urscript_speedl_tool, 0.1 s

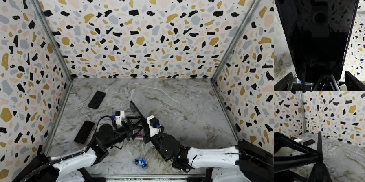R 44 654 370, -52 2 86, 86 -2 52, 9. L 27 668 366, 86 1 51, 0 -100 2, 86. Camera 889, 1 76 65, 100 -1 0

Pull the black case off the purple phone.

speedl(in_tool([0.000, 0.000, 0.000, 0.00, 0.00, 0.00]), a=5) # right
rq_move(255) # right
speedl(in_tool([0.000, 0.000, 0.000, 0.00, 0.00, 0.00]), a=5) # left
rq_move(19) # left
